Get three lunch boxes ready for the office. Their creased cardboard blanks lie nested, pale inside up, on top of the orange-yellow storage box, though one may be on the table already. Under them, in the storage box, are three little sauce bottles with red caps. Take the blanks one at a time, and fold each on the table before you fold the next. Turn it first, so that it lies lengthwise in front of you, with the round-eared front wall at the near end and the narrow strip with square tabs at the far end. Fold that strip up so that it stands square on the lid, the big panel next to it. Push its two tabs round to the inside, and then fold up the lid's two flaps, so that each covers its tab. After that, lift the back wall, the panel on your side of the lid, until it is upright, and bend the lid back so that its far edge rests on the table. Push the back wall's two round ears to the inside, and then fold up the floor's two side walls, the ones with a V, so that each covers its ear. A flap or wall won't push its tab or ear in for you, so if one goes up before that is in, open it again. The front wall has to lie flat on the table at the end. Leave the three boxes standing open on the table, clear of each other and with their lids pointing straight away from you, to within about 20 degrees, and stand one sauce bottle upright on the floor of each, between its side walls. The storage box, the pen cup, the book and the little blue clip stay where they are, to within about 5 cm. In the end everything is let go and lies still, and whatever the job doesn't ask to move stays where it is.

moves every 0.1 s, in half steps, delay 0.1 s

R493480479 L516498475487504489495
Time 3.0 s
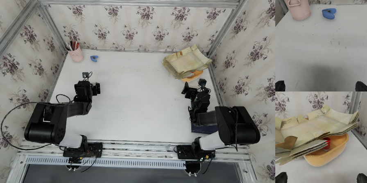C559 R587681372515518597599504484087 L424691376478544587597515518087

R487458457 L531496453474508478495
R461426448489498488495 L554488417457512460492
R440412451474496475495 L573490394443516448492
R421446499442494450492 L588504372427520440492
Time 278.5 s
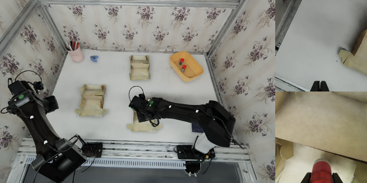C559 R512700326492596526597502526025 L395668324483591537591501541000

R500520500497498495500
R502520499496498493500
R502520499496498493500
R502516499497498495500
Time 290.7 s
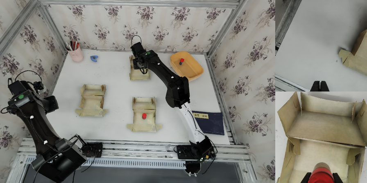C559 R506689414493583555599499515025 L395668324483591537591500541000

R499488498
R499492498
hold
hold
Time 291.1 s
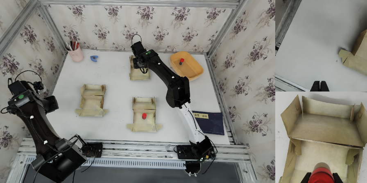C559 R506687414492583556599499515025 L395668324483591537591500541000

R502504499
R499504498
R499504498
R499504498
R500504500
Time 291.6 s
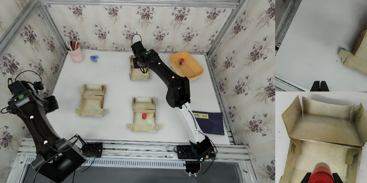C559 R506687414492583556599499515025 L395668324483591537591500541000

R500506500
R500522504
R499538507
R497566515
R495588519
R494586522
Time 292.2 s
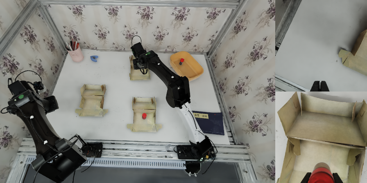C559 R506691414493583556599499515025 L395668324483591537591500541000

R495588524
R497582520
R500582516
R502580508494500497500
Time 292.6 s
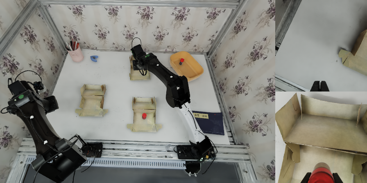C559 R505693417491581558599500515025 L395668324483591537591500541000

R503576505492498498500
R504572502492498498500
R503570501491498496500
R504570500491500496500
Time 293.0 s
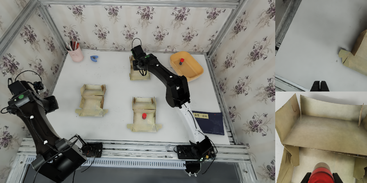C559 R505695417491581558599501515025 L395668324483591537591500541000

R503566501491500496500
R502558499494498497500
R503540498495500499500
R502512499
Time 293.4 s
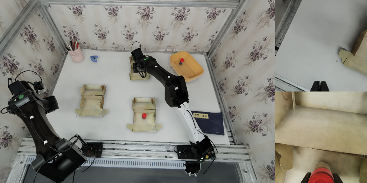C559 R505702417492583556599499515025 L395668324483591537591500541000

hold
hold
hold
hold
R500500500500500500516
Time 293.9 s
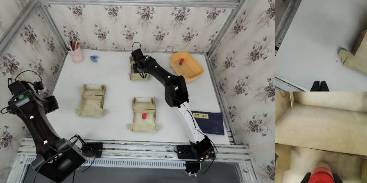C559 R505703417492583555599500515025 L395668324483591537591500541000

R500500500500500500516
R501484495500500500511
R503472489
R504438479
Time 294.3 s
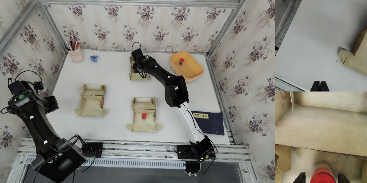C559 R505703418491583556599500515040 L395668324483591537591500541000

R506402469
R515354466500500500505
R523306471505500501505
R567316487509498504500
